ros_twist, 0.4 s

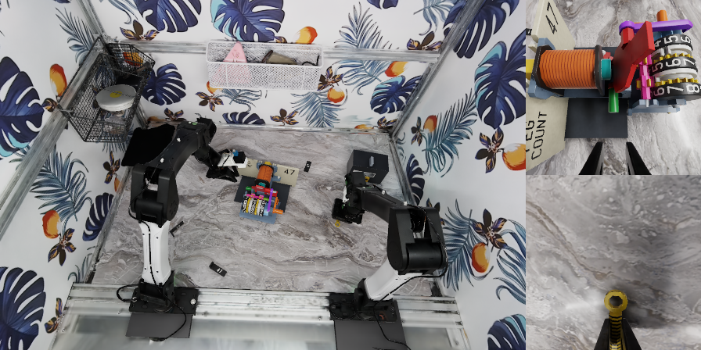R 308 -273 15, 20 8 -98, -23 -96 -13, 9. L 387 116 139, -12 -64 -76, -98 20 -1, 19. Camera -144 17 936, 56 0 -83, 3 -100 2

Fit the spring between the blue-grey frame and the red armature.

right_twist: {linear: {x: 0.006, y: 0.027, z: 0.105}, angular: {x: 0.01, y: -0.02, z: -0.01}}
right_gripper: {position: 0.000}
left_twist: {linear: {x: 0.000, y: 0.000, z: 0.000}, angular: {x: 0.00, y: 0.00, z: 0.00}}
left_gripper: {position: 0.018}
